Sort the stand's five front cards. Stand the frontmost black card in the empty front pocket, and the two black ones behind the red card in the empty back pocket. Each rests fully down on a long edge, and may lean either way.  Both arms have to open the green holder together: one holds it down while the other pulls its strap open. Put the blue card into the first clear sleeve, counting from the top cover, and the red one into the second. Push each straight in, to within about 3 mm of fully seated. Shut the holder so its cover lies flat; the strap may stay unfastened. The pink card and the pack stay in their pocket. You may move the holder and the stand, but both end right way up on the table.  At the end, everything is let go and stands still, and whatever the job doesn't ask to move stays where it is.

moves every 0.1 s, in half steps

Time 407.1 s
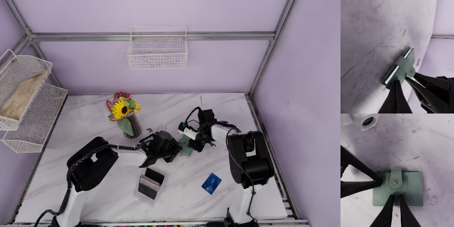C551 R520715372456587523549502587011 L510716368563563546548422541000

R500500498 L495518487493498504500
R500502498 L495518487495498503500
R500500500 L495518487495498503500
R493502504 L495518487495498503500
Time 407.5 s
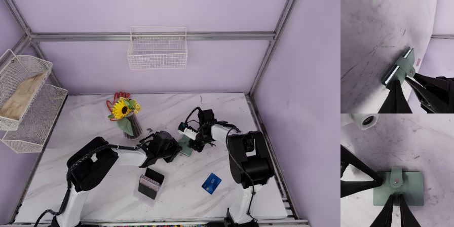C551 R520715372456587522549503587011 L510716368563563546547422541000

R487502507 L495518487493498504500
R482504512 L495518487493498506500
R477504515 L495518487493498506500
R481504516 L495518487493498506500
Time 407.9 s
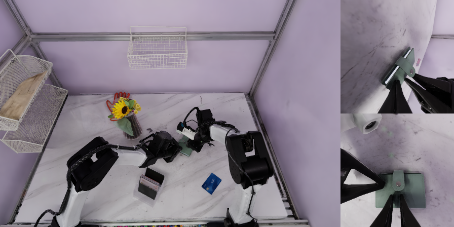C551 R518715372456587522550503587011 L510716368563563546547422541000

R483508518 L495518487493498504500
R485512517 L495518487493498506500
R484514520 L495518487493498506500
R481518518 L495518487493498506500
